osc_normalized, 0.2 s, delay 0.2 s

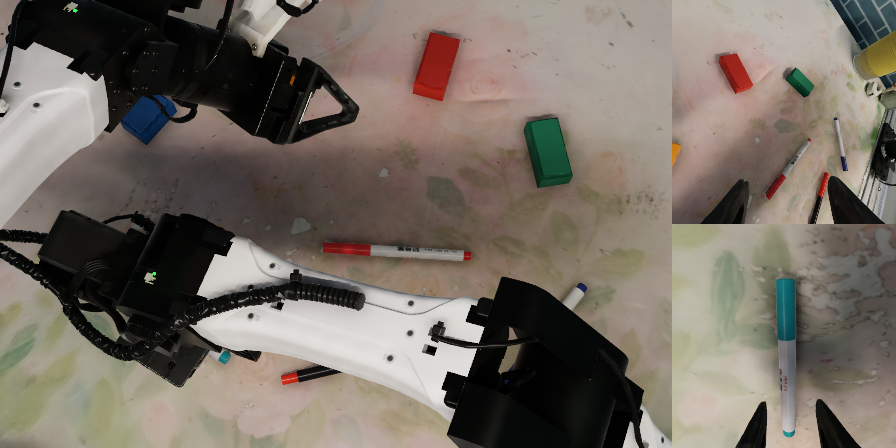R 188 159 39, 10 16 -98, 85 -52 0, 34. L 354 30 166, 11 -73 -68, -64 -57 51, 56. Camera 4 -1 855, 33 3 -94, 0 -100 -3

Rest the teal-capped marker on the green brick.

[0.001, 0.005, -0.079, 0.000, 0.000, 0.000, 0.25, -0.001, -0.002, 0.001, 0.000, 0.000, 0.000, -0.25]
